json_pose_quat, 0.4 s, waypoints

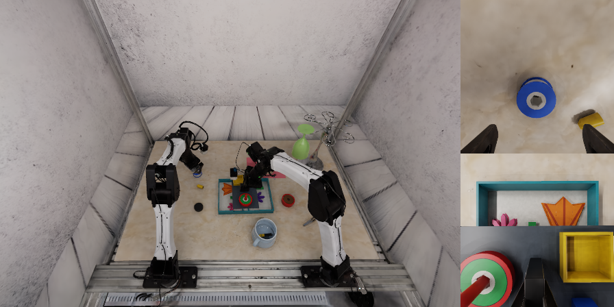R 353 2 104, -2 43 -90, 100 3 0, 14. L 488 263 75, 15 -15 -98, -71 -70 0, 78. Camera -144 76 886, 67 0 -74, 0 -100 0
{"right": {"position": [0.353, 0.002, 0.104], "rotation": [0.158, -0.680, -0.700, -0.150], "gripper": 0.014}, "left": {"position": [0.488, 0.263, 0.075], "rotation": [0.042, 0.918, -0.382, 0.097], "gripper": 0.078}}

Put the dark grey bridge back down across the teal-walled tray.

{"right": {"position": [0.353, 0.000, 0.086], "rotation": [0.153, -0.679, -0.701, -0.154], "gripper": 0.000}, "left": {"rotation": [0.041, 0.918, -0.382, 0.097]}}
